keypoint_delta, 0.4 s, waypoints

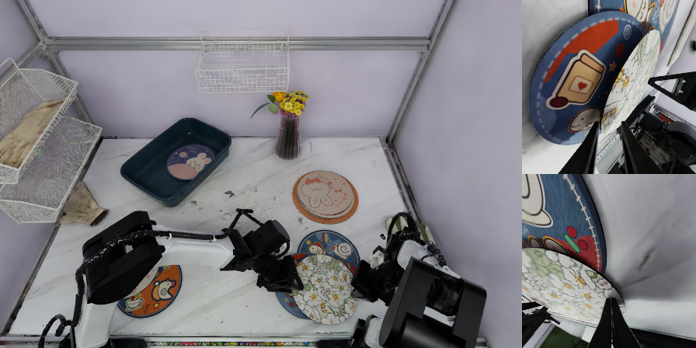R 242 806 273, -37 93 1, 81 33 -49, 0. L 84 790 283, 64 74 -19, 74 -66 -7, 27. Camera 824, 0 76 64, 100 0 0

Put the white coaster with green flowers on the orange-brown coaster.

R498494499495498499495498499 L500482507530449506555456504
